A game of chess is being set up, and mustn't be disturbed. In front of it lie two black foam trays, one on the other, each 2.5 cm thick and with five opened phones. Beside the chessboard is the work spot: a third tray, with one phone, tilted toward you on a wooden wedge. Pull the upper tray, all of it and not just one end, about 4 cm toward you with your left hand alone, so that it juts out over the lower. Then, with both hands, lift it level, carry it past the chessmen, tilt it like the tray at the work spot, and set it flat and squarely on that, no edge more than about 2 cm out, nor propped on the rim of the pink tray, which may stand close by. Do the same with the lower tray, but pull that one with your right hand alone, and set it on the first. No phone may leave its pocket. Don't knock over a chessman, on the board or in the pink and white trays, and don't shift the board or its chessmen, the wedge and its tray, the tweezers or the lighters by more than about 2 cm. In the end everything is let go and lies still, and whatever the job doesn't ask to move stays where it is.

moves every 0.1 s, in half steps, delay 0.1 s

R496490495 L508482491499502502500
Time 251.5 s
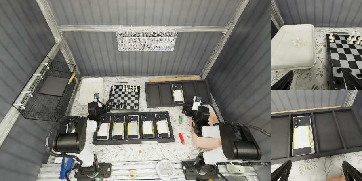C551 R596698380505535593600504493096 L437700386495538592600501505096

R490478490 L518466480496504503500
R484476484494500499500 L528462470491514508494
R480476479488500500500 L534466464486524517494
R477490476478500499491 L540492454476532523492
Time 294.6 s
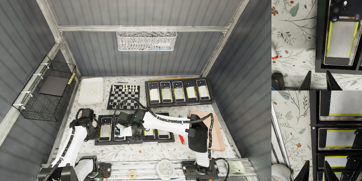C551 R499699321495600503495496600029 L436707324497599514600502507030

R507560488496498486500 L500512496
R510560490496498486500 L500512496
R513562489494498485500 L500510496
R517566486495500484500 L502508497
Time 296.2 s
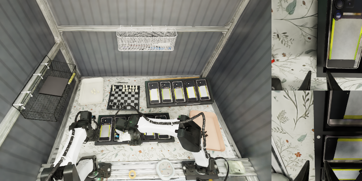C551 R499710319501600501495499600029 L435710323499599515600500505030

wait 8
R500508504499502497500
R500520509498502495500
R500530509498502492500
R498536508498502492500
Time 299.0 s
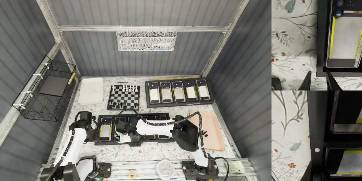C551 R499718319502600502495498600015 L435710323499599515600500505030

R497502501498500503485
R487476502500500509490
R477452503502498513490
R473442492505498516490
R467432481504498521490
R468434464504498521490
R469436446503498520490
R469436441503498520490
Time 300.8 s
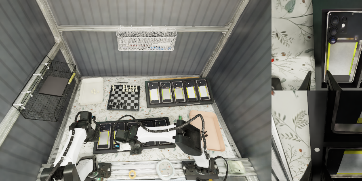C551 R499718308501600499491501600026 L435710323499599515600500505030

R495490509505508503500
R495490509505508503500
R495490509505506503500
R497484510504504500500
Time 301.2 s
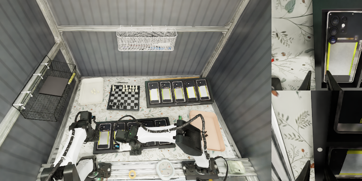C551 R499718308501600499493501600026 L435710323499599515600500505030

R500476512
R500456509503502499506
R499438506504502500506
R497442505
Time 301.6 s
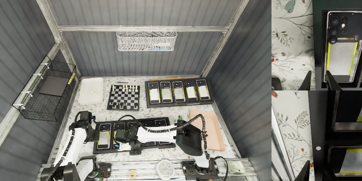C551 R499716308501600500495500600031 L435710323499599515600500505030

R501456503
R507478499
R508490498498498495500
R505490498
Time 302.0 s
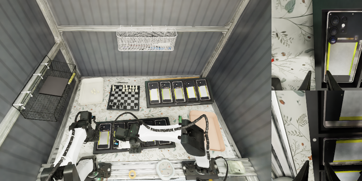C551 R498712309499600502495498600031 L435710323499599514600500505030

R504490497
R501492498
R501496498
hold
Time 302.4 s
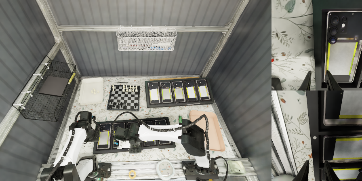C551 R499710309500600502495498600031 L435710323499599514600500505030

hold
hold
hold
hold
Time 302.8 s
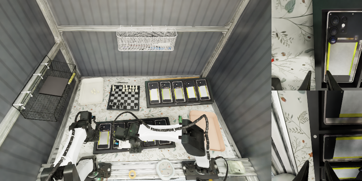C551 R499710309500600502495498600031 L435710323499599514600500505030

R510500506499508502500
R520496514499516502500
R540490523501530503500 L500500500502498501500
R559484531503544504500
R565480535503552506500 L500502500
R563480535504556509500
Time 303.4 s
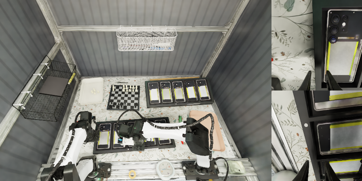C551 R507708313501600502510498599031 L435711322499599514600500505030

R558486535504556509500 L500500504
R557492534505558507500 L500500504
R555494533505558507500 L500500504502498501500
R553494532506558506500 L499500502
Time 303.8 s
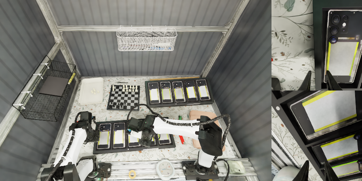C551 R516705318498600503537498593031 L435711322499599514600500506030

R553494532508558507500 L499502502
R552496534508558507500
R561498539506556506500
R570500544506554506500 L497502501500498500500
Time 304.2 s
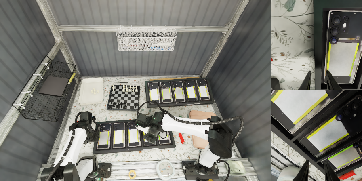C551 R525703323497600506560497580031 L435711322499599515600500507030

R563502540506544506500 L498502499
R565504539506542506500 L498504499
R566506542506544506500 L498504499
R553510532507536504500
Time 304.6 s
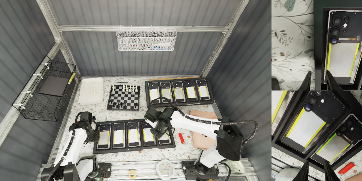C551 R536702330496600508577498564031 L435711322499599515600500507030

R554514535507540504500
R557518537507544504500 L498502499
R568522543506550506500 L498504499
R570520544506552506500 L497504498500498500500
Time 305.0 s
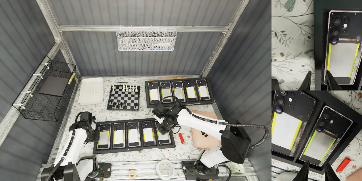C551 R546704335497599510589498546031 L435711322499599515600500507030

R546516533507538504500
R534516526509532505500
R532518525507530504500
R533520523507530504500
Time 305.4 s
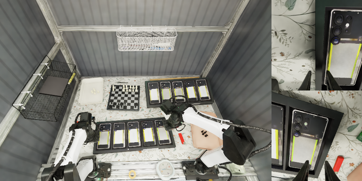C551 R553706339498599512595499530031 L435712322499599515600500508030

R529518521507528504500
R519522515507524504500 L500502500
R512522511505520503500
R508524509505518503500 L500502500500498500500
